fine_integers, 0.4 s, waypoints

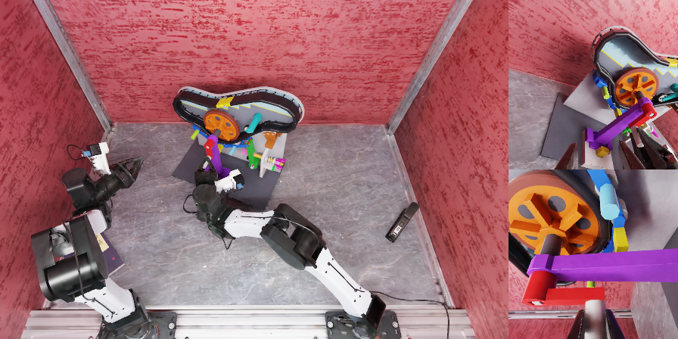R 454 146 150, 100 8 1, 1 2 -100, 16. L 419 346 202, 84 -54 -9, -36 -67 65, 35. Camera -132 21 962, 57 -3 -82, -1 -100 3
45433,14551,14960,-12275,11465,-11389,1553,41926,34597,20207,18636,1306,13695,3450

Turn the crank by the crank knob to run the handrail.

44953,17785,15006,-12584,10915,-10828,1166,41961,34602,20247,18675,1250,13688,3428
